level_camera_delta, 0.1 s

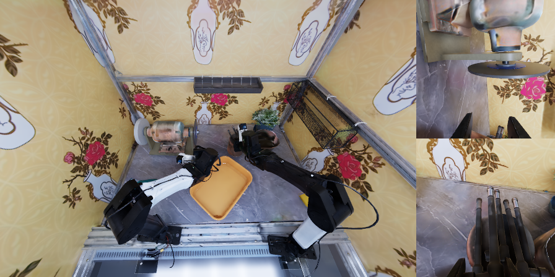R 177 605 502, -14 49 86, 98 -3 18, 36. L -53 612 430, -20 39 90, 2 -91 41, 32. Camera 796, 0 77 64, 100 0 0

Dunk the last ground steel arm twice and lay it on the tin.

R499501503501500502464 L500500500500500500501
